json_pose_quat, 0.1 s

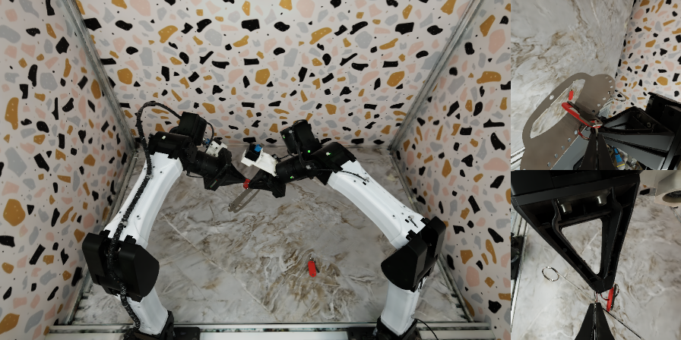R 331 64 278, 9 77 -63, 99 -16 -5, 2. L 341 96 292, 12 -77 -62, 19 -60 78, 2. Camera -115 75 875, 64 -2 -77, -1 -100 2
{"right": {"position": [0.331, 0.064, 0.278], "rotation": [0.297, -0.693, -0.578, -0.311], "gripper": 0.002}, "left": {"position": [0.341, 0.096, 0.292], "rotation": [0.435, 0.893, 0.111, 0.014], "gripper": 0.002}}

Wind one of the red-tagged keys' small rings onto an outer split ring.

{"right": {"position": [0.331, 0.064, 0.279], "gripper": 0.000}, "left": {"position": [0.340, 0.096, 0.290], "rotation": [0.435, 0.893, 0.111, 0.012], "gripper": 0.000}}
